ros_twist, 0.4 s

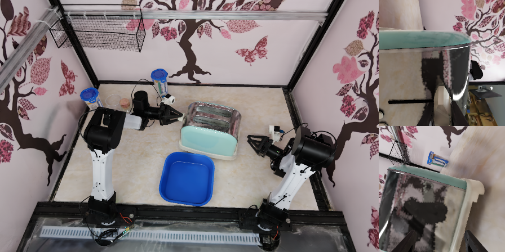R 326 -278 81, 59 80 -6, 20 -23 -95, 58. L 399 42 146, -12 -99 -3, -5 -2 100, 20. Camera -170 -23 890, 57 2 -82, 3 -100 -1

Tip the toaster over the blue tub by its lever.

right_twist: {linear: {x: 0.015, y: 0.010, z: -0.025}, angular: {x: -0.01, y: 0.00, z: 0.07}}
right_gripper: {position: 0.058}
left_twist: {linear: {x: -0.049, y: 0.021, z: 0.029}, angular: {x: -0.10, y: -0.55, z: 0.03}}
left_gripper: {position: 0.000}
